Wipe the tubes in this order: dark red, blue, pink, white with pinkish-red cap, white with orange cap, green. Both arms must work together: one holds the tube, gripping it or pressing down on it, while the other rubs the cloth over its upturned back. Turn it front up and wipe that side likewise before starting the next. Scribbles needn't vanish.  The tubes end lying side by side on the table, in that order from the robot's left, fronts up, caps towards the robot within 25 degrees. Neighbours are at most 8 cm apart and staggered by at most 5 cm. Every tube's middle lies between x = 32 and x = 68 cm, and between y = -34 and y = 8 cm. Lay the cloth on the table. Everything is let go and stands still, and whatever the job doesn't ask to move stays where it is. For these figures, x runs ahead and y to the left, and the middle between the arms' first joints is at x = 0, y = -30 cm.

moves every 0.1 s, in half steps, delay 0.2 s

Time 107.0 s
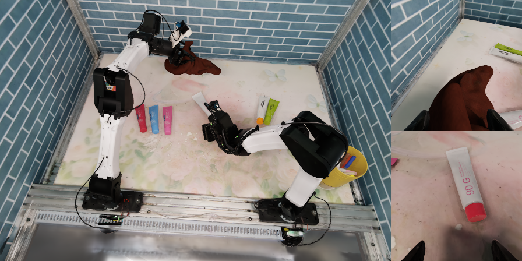C560 R519698375477562575596499530069 L499661436586545523527497404059

hold
R499500508498496500500
R499500516498494500500
R499500536498488500500
R500504552498482500500
R506522566498478498500
R502540566496474498500
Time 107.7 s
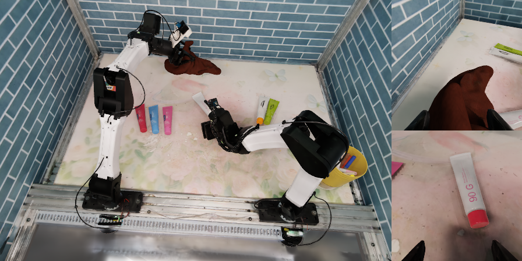C560 R518695379474561575594500533069 L499661436586545523527497404059

R495558555496472498500
R490562545498472500500
R488556529500478500500
R489550517500484502500
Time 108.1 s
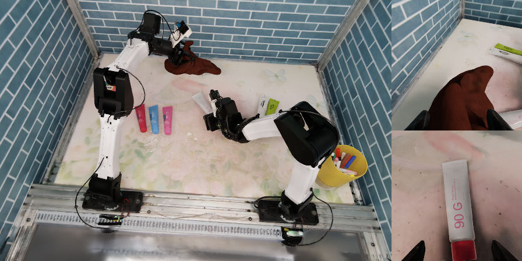C560 R520701389468563571591500541069 L499661436586545523527498404059

R491532509502490502500
R493518509502494504500
R499516506500496502460
R500514504498498502460
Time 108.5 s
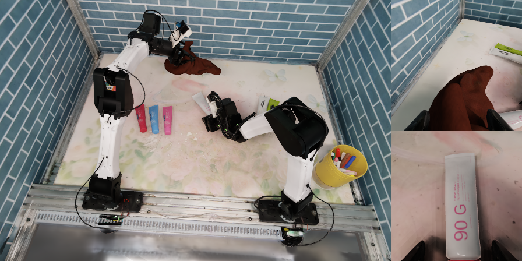C560 R518705390465563570589499546069 L499661436586545523527498404059

R502514504498498500460
R502514504496498500479
R502498500498500500484
R502482496496500500484
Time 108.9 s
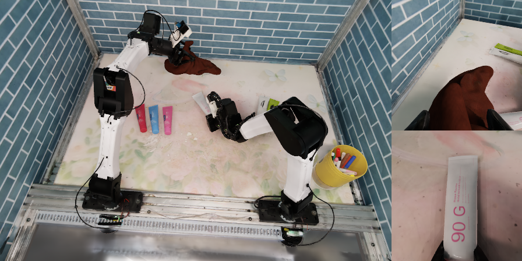C560 R518705390464562569588500547026 L499661436586545523527498404059

R500448482496506500484 L502500498
R502414472496512500490 L502500496
R495398464500518502490 L513498465
R492400458500522504490 L524496434
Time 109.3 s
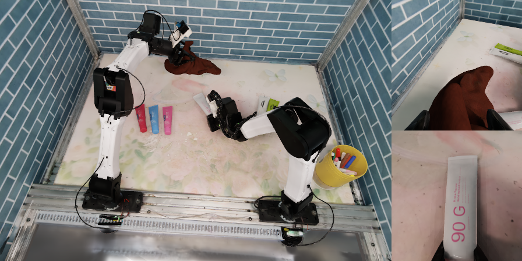C560 R519701388466565568589499545026 L499661436586545523527498404059

R499436468496522502490 L540484386
R510470475494520501490 L559444363510498497490
R515492491494516499490 L568436358520498494490
R512496499498512500490 L565452370521498492490
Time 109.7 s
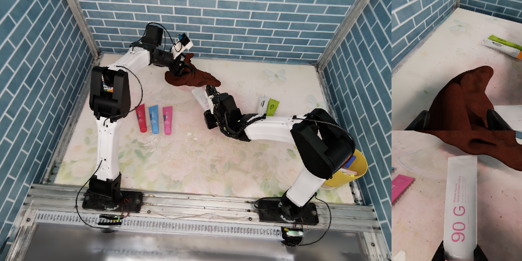C560 R516687381469564571592499540026 L502669420585549519527490404059

R506490505500510504490 L541494420518494494490
R501484508503508506490 L522530458512492495490
R499482508504506506490 L504528496510490497490
R497480510504504506490 L497514508510490497490
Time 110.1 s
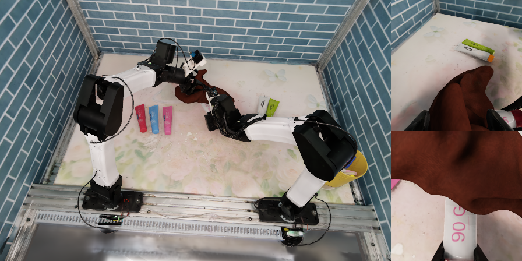C560 R518689380474568569593498537026 L512669400587546518524494403059

R491472517509504509490 L485508535510492501490
R489472515509502509490 L477514554506494501490
R491476513509502507490 L466522575502494502490
R493480511506500505490 L459528586
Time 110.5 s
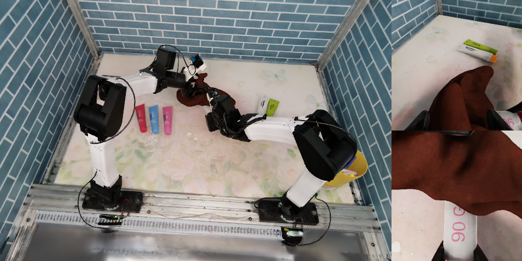C560 R518689380475567569594499535026 L512669403588543522526497403059

R495484506506500503490 L468520551
R496490504 L481510516497500506490
R498492502 L503502464497502506490
R498496502 L516494432497502506490
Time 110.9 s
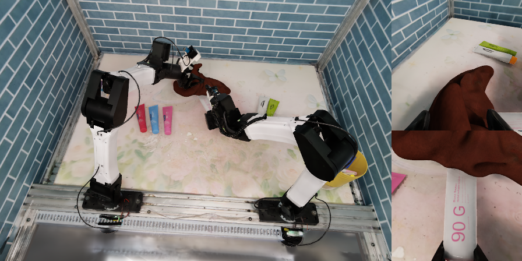C560 R518687381474565571594500535026 L507670415587541525528499404059

R500496502 L521494414497500506490
R503494506 L530492401495502506490
R503494508 L523506436492502505490
R503496506 L506520475492500503490
